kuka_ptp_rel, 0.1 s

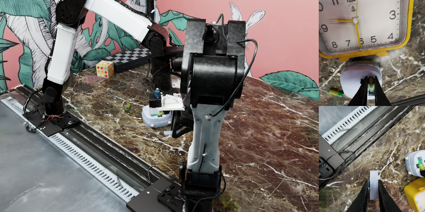R joints 34 75 48 -63 -26 -105, 123 -130 89, -25 36 -90, 67 74 11, 20. L joints -52 111 80 -54 -4 -26, 232 8 52, 11 -4 -99, -46 -89 -1, 13. Camera -406 -567 579, 62 59 -51, 69 -73 0

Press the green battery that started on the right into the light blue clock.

R: GRIP(17.7)
L: PTP_REL {A1 0.69, A2 3.32, A3 5.04, A4 -5.38, A5 1.59, A6 0.60}
L: GRIP(9.4)
